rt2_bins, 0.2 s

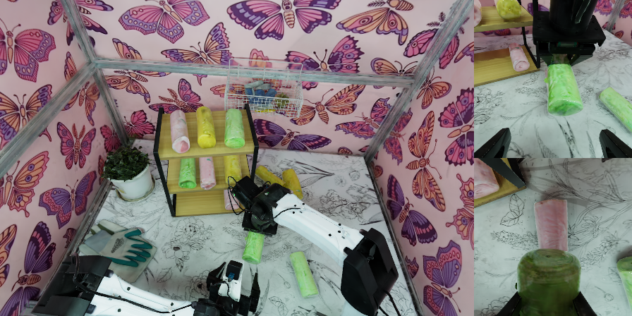R 282 -60 127, 24 0 -97, -15 -99 -3, 40. L 126 -7 164, 91 -24 -35, -24 -97 4, 84. Camera -102 2 882, 67 3 -75, 7 -100 3

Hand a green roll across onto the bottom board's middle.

0 124 133 132 128 131 124 187 128 127 126 128 129 128 14
